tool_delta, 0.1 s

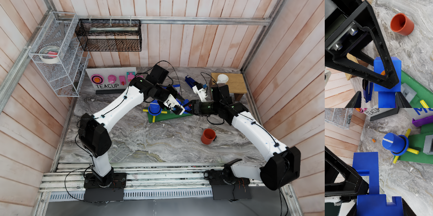R 125 718 454, -81 52 27, 59 75 32, 48. L 94 693 472, 76 65 5, -55 68 -49, 43. Camera 950, 2 84 54, 100 -2 0

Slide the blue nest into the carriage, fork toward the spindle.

R500500500500500500456 L490510515496499496499
